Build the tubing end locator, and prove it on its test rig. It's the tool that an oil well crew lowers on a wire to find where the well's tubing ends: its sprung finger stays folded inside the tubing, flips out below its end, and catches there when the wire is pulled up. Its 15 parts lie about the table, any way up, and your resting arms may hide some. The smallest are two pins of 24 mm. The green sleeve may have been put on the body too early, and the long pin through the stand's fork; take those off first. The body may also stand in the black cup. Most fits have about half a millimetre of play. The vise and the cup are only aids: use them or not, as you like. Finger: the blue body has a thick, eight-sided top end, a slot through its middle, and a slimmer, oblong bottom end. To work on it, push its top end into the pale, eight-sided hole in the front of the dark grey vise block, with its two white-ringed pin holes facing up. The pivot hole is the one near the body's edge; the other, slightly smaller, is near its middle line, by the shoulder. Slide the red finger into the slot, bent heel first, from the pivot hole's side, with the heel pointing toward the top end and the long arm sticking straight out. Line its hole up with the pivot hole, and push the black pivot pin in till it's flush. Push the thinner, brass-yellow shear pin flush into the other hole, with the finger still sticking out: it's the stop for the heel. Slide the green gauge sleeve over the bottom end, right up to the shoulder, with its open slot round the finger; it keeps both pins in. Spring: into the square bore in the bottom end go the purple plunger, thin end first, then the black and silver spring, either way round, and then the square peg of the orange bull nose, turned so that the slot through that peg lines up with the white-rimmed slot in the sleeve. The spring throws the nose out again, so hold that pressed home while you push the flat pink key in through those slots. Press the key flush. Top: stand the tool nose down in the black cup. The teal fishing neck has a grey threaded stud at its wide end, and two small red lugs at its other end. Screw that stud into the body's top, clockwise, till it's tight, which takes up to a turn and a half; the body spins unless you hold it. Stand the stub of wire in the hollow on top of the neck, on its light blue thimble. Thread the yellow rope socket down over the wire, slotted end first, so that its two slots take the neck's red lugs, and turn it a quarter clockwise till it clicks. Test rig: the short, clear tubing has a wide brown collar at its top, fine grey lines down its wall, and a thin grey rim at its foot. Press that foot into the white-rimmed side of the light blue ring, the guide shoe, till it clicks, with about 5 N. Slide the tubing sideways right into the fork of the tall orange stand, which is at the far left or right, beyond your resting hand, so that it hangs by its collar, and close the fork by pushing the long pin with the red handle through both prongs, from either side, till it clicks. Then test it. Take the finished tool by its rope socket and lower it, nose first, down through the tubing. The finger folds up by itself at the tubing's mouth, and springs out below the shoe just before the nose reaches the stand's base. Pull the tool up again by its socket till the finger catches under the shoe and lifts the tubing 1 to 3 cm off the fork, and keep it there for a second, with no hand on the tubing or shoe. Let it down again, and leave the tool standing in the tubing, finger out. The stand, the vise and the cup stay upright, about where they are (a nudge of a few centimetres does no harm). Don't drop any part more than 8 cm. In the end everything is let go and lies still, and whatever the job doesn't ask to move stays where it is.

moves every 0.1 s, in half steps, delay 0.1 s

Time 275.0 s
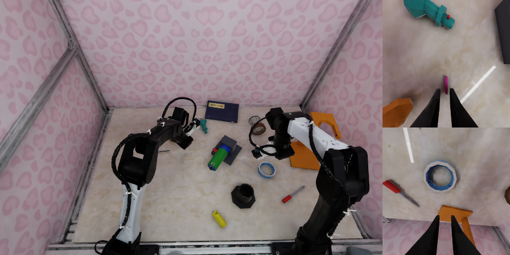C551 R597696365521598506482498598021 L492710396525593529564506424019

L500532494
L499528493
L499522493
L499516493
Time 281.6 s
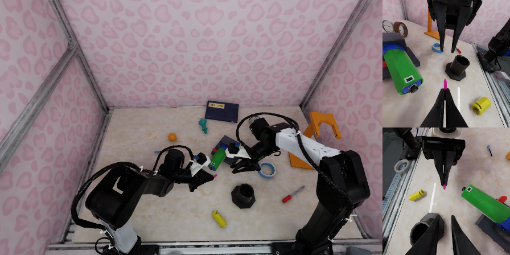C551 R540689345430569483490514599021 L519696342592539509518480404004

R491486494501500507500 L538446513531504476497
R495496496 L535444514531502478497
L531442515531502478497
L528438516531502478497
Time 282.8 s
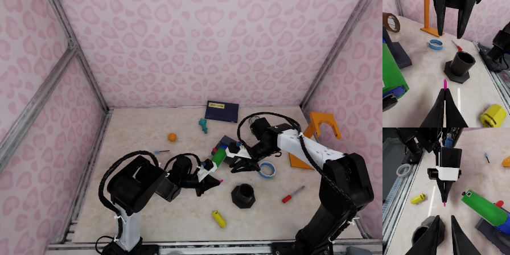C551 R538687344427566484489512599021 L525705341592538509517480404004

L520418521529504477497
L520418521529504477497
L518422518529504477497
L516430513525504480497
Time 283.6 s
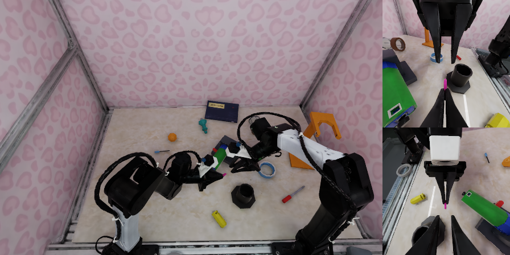C551 R538687344427566484489512599021 L527695344595527511515490402004

hold
L498506499
L498508499
L498508499
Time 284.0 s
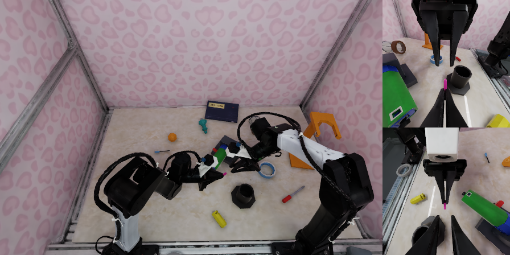C551 R538687344427566484489512599021 L528694344596526511514492401004

L498508499
L498508499
L498508499
L498508499
L498508499
R493510497499500502500 L498508499
R483518495498500504500 L498506499
R480518496500502506500 L498506499
R478512502501502507500 L498506499
R480508507501504507500 L498506499
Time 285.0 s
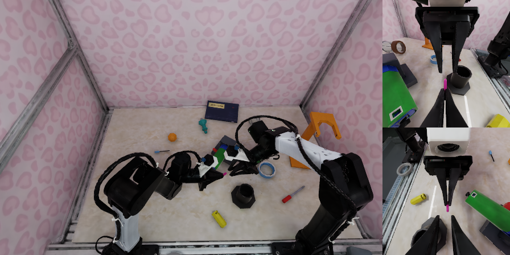C551 R537690342427566482488513598021 L528694344596526511514492401004

R479504509501502507500 L498506499
R478504506501502507500 L500506500
R479504504500502504500 L500504500
R480508502 L500504500
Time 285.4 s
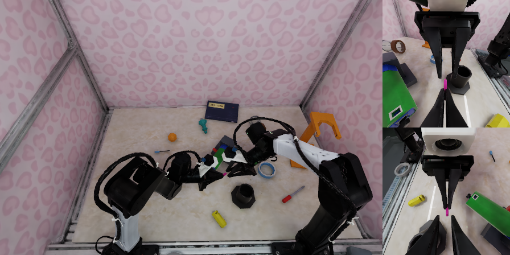C551 R535692342427566483488513599021 L528694344596526511514491401004

R483504504
R489504506
R493502508
R493502506
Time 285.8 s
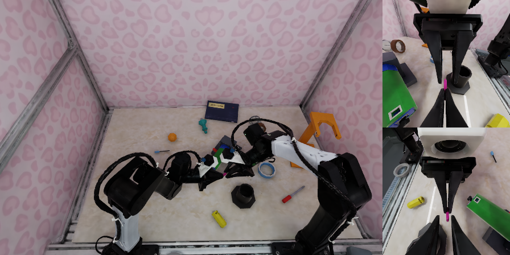C551 R533692342426566483489512599021 L528695344596527511514491401004

R493502506
R494502504
R494500504
R497498503
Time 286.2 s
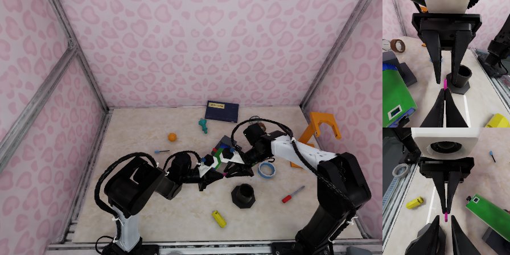C551 R533693342426566484489513599021 L528695344596527511514491401004

R497498501
R497496501
R498496499
R500498500501500503479
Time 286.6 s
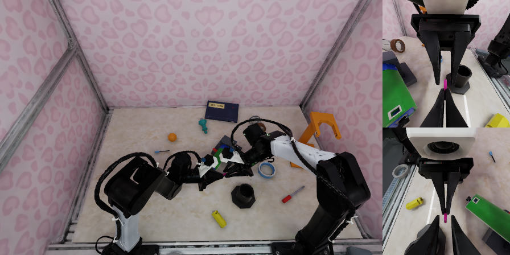C551 R533693342426565484489513599021 L528695344596527511514491401004

R500498500501500503479
R500498500502500501493
hold
hold
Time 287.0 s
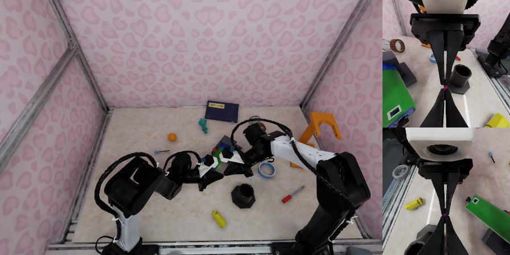C551 R533693342425565484490513599003 L528695343596527511514490401004

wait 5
L500498500502500501514
L500498500500500500512
L500498500500500500509
hold
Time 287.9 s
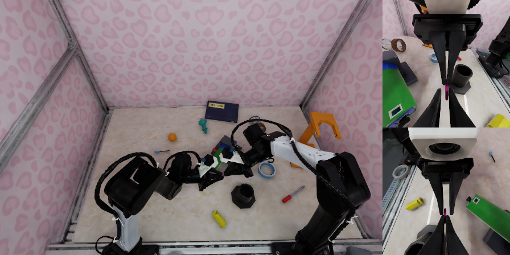C551 R533693342425565484490513599004 L528695344595527512515491402015

R499496502
R499496502
R499496502
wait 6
L501496498
L501496498
hold
hold
hold
hold
L481494499
L465490496
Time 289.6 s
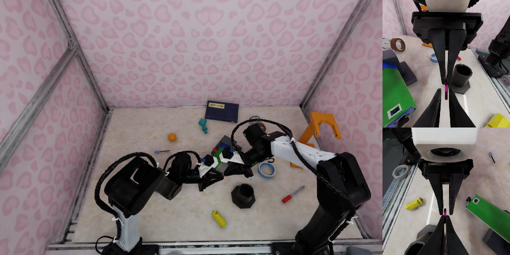C551 R533693342425565484490513599004 L528695343596527511514490402015

L455490495
L464496498
L470502499
L474506496
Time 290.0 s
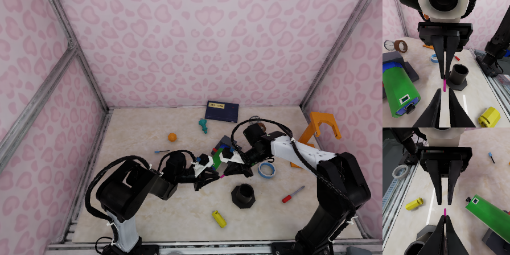C551 R533693342425564484490512599004 L523692343596526511514490402015

L469506496
L471504497
L475504498
L476506497
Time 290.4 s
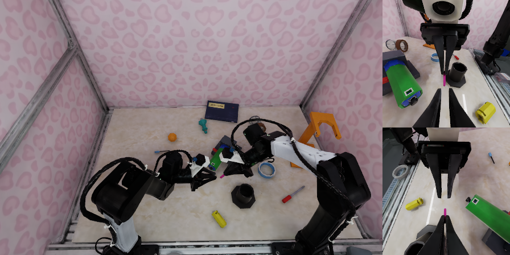C551 R533692342425564484489512599004 L520692342596526511514490402015

L476506497
L480506496
L486506498
L490508498
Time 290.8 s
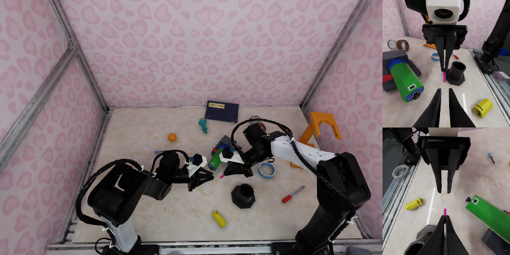C551 R533692342425564484489512599004 L517691342596526511514490401015

L492510499
L491510501
L491508501
L493508501
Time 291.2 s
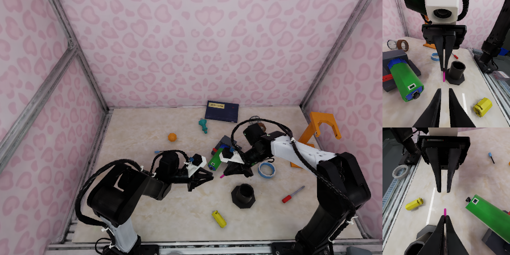C551 R533692342425564484489512599004 L517692342596526510514490401015

L496506498
hold
hold
hold
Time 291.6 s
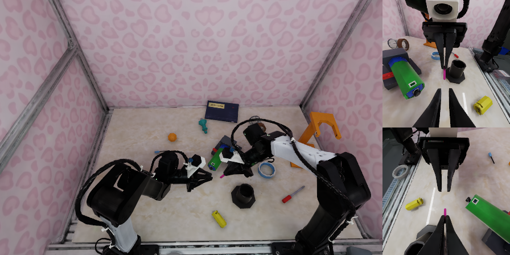C551 R533692342425564484489512599004 L516692342596527511514490401015

hold
R529488499498510499497 L491502518496490505540
R555478497498520499497 L479504535492480510540
R569472494498526499497 L476502544488474513528
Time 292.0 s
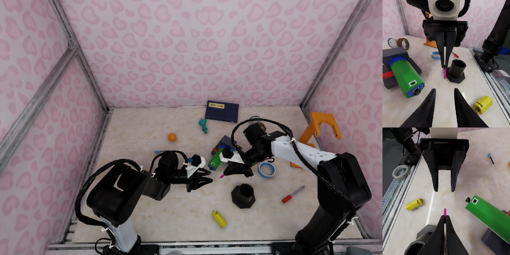C551 R533691343425564486490511599004 L515693342595528512515489402045

R583476488494530500497 L472502553488468514508
R582482484490530498497 L472502558487464516500
R577490481486528497497 L473502560487464516500
R577486480486530498497 L474500565485464516500
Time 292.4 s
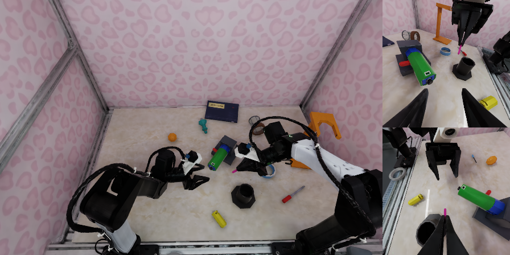C551 R546684344423564500505507600004 L510694347591536522529485405062

R578486478487530499497 L471500566485462516500
R574488476486528498497 L470500563485464516500
R548498478487518499497 L466500568482458517500
R521510480487508501497 L461500575482454518500
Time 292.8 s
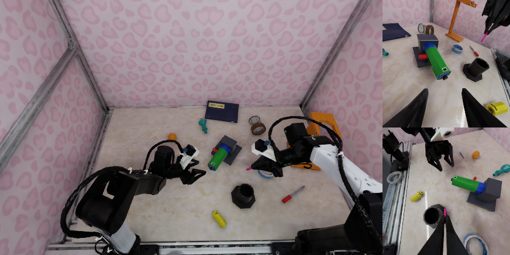C551 R558678343424564512522507597004 L506695353583545532544482412062

R505520483487502501497 L454500583480448522500
R503520486488502502497 L451502584478446521500
R503520488489502500497 L446502584478446523500
R503518488489502500497 L445504581478446523500
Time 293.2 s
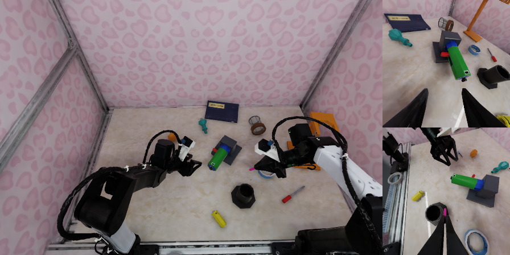C551 R559678342424564513523509597004 L501695362570556544563480425062

R501514492491500501497 L444508581477444525500
R502510496493502501497 L443518576475444524500
R501508498 L439526575472444525500
R498506499 L438528572472442525500
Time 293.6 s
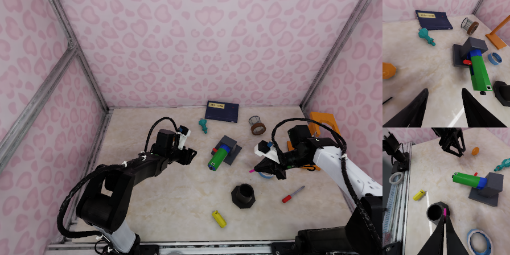C551 R559679341424564511523511597004 L495693373552567553580482443062

L436524573472442525500
L437522570474442526500
L435522569474442526500
L432522565474442526500
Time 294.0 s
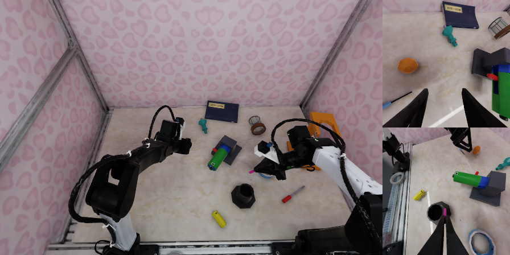C551 R559680341424564510523512596004 L489694383532578554593486466062

L446520543479456520500
L447520535481458520500
L451520530482460518500
L456516538484462519500
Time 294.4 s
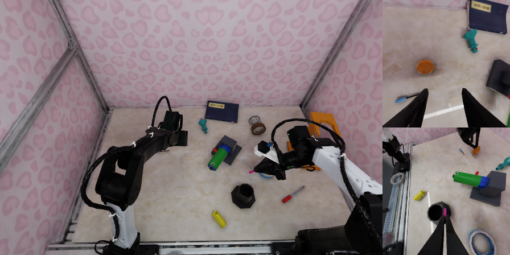C551 R559680341424564510524513596004 L484695390515585551598492485062

L463512528488470514500
L464512520490472515500
L465512516490474513500
L469512522490474513500
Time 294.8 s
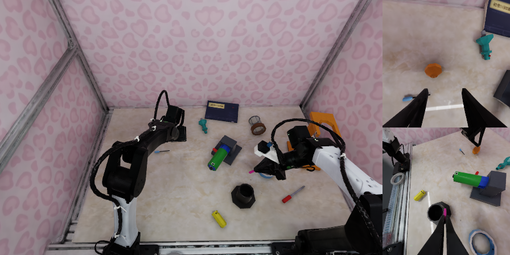C551 R559680341424564510524513596004 L481696394505588547600497496062

L469510522493476512500
L471510518493478512500
L470510516493478512500
L471510518493478512500
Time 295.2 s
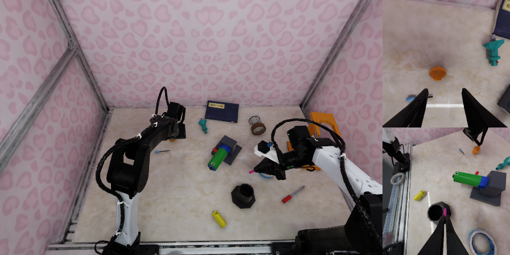C551 R559680341424564510524513596004 L479696397500589545600499502062

L474510515495480513500
L477510508495484511500
L481508503496488509500
L483506504499488508500
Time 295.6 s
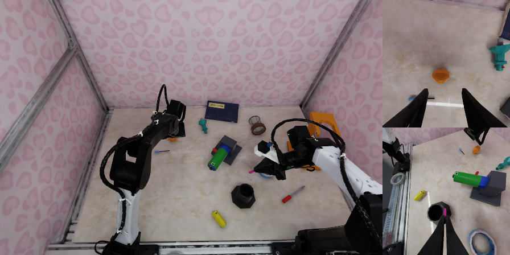C551 R559680341424564510524513596004 L478696399495591542600502507062

L486506507500490506500
L485506509500490506500
L489504506500492506500
L490504503500494504500
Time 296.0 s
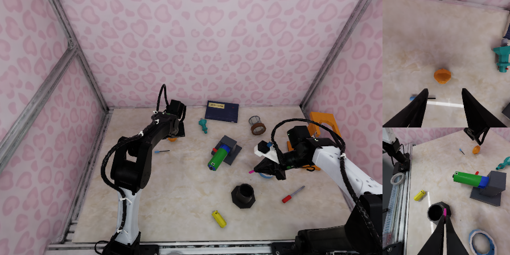C551 R559680341424564510524513596004 L477697399493591541599504510062

L494502500
hold
hold
hold
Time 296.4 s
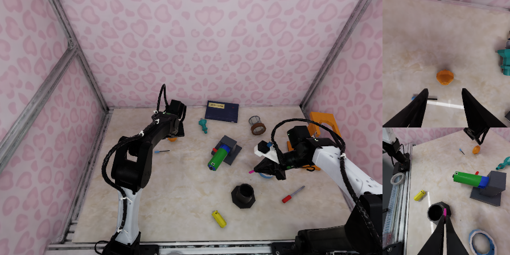C551 R559680341424564510524513596004 L476697399490590541599505512062

hold
L498522506
L494538510500498500500
L492550514
L492542510
L495536507
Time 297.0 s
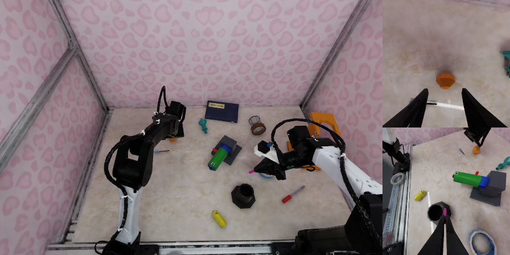C551 R559680341424564510524513596004 L475701401489591541599506513062

L498530506
L500530506
L498534504
L498532504
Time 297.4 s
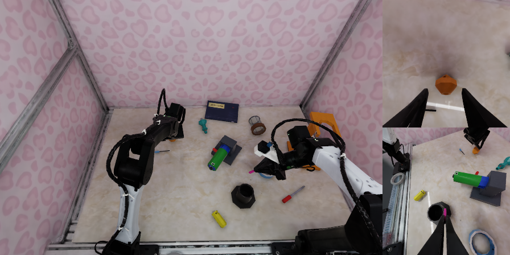C551 R559680341424564510524513596004 L475704402489590541599505514062

L498530504
L498530504
L499528502
L498524499
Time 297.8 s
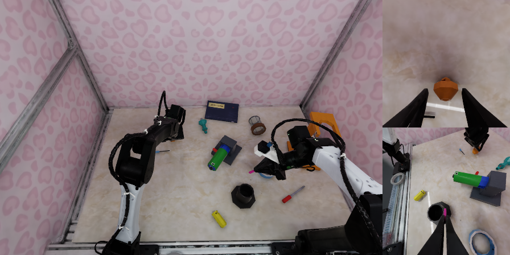C551 R559680341424564510524513596004 L475707403489590541599505514062

L496520498
L497514497
L499514497
L500514496
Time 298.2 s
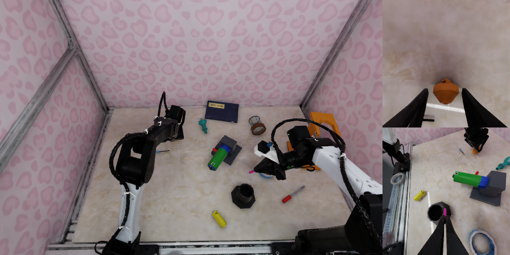C551 R559680341424564510524513596004 L475708403489590542599505514062

L500514496
L500512496
L501508498
hold
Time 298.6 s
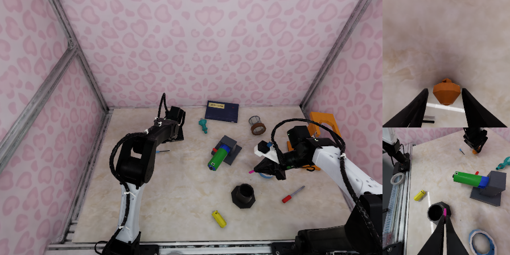C551 R559680341424564510524513596004 L475710403489590541599506514062

hold
hold
L500502500499500502460
L501502498499500502460
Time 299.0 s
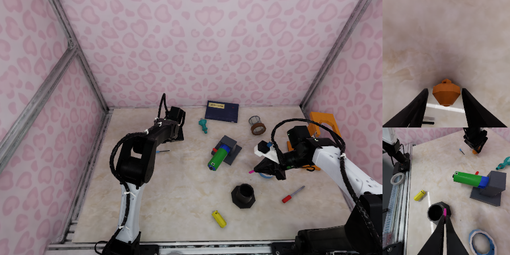C551 R559680341424564510524513596004 L475710403489590542599505514053

L501500498499500502460
L501500498499500502460
L500500500499500502460
hold
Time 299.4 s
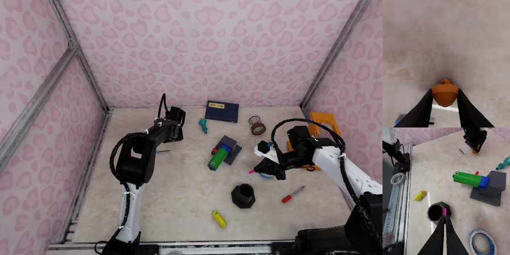C551 R559680341424564510524513596004 L475710403489590542599506514043

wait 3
L496476494
L496450490501502503490
L488444467505512504490
L480438442510520506490
L475434423517526507490
L478428431526528506490
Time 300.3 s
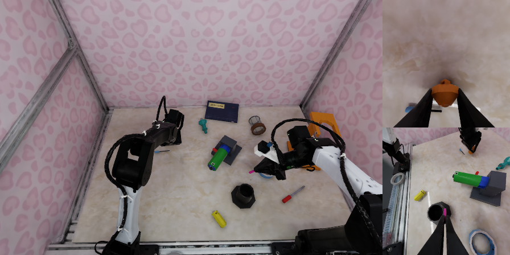C551 R559680341424564510524513596004 L472709394487591539599510508043

L482426448533530505490
L491432479532522500490
L492434477532524500490
L490436470534526501490
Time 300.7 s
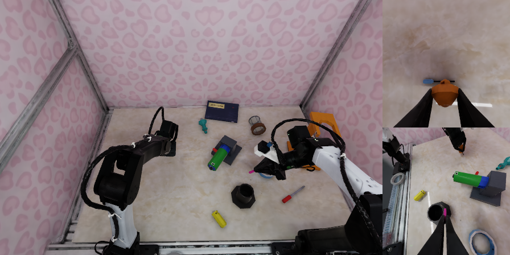C551 R559680341424564510524513596004 L467706381488589545599515495043

L486438445533528505490
L494438467530524501490
L501436472532526500490
L501440466534528501490
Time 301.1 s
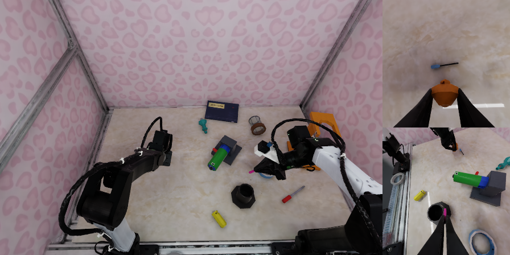C551 R559680341424564510524513596004 L463702371490585552597521485043

L497446443532530502490
L503442439535534504490
L512438444539536505490
L516444455535534504490
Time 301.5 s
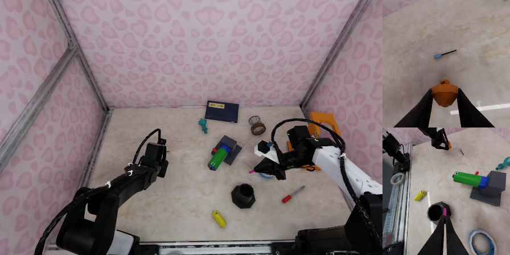C551 R559680341424564510524513596004 L460700360492580560593527476043

L526446452536536506490
L538448449540540508490
L537456461533534505490
L543456468536532506490
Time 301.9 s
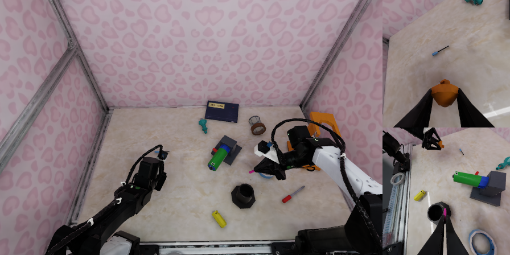C551 R559680341424564510524513596004 L460696349498572570587536465043

L553456472538532507490
L572460467543536511490
L579456476546534510490
R485500511509496484497 L578454495545528507490
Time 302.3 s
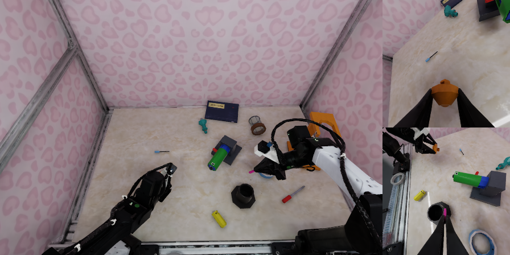C551 R559680341424564510524513596004 L469695341509562578573549453043

R470502520516492470497 L571454507544522503490
R458502530522492457497 L572452519544516498490
R460508540525496450497 L578452521543516496490
R470512548526500446497 L579448523542516493490
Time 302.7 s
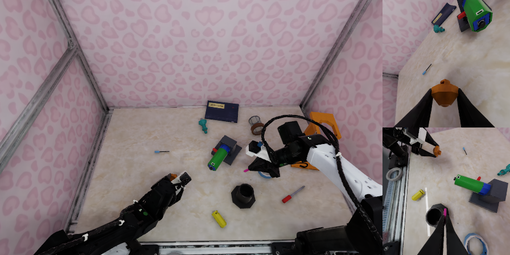C551 R553678342430571509517504598004 L480695339516553583560562449043

R474514552527502444497 L577442527543516489490
R476514555529504445497 L572434529543514485490
R476510555531502444497 L571434527539512483490
R478508554531502444497 L571430527537512483490
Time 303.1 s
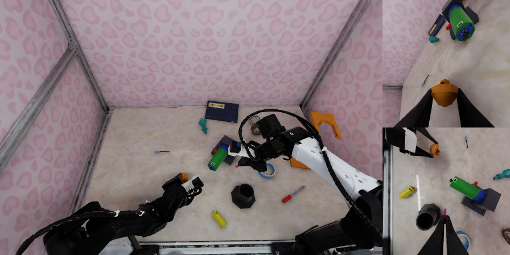C551 R545679347448584514510489599004 L489698341521545587550571451043

R479506552534502443497 L575428528536512480490
R482506551532504442497 L570432529532510479490
R482504549532502442497 L566438524529508477490
R484502550532502442497 L555448518525506476490
